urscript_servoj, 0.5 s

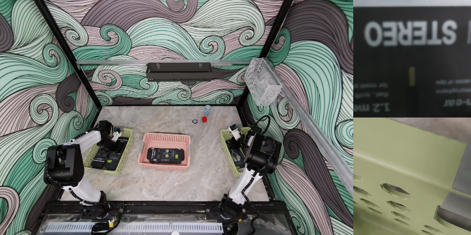R joints -30 114 60 -11 -38 -50, 409 -417 17, 61 36 -70, 50 -87 -2, 54. L joints 5 97 59 -45 7 10, 316 307 43, 15 -11 -98, -12 -99 9, 79. Camera -133 -66 883, 65 1 -76, 0 -100 -1
servoj([-0.5150, 1.9851, 1.0510, -0.1855, -0.6576, -0.8718]) # right
rq_move(109) # right
servoj([0.0846, 1.6925, 1.0350, -0.7783, 0.1220, 0.1746]) # left
rq_move(41) # left

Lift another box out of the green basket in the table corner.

servoj([-0.5151, 1.9855, 1.0433, -0.1640, -0.6420, -0.8742]) # right
rq_move(43) # left
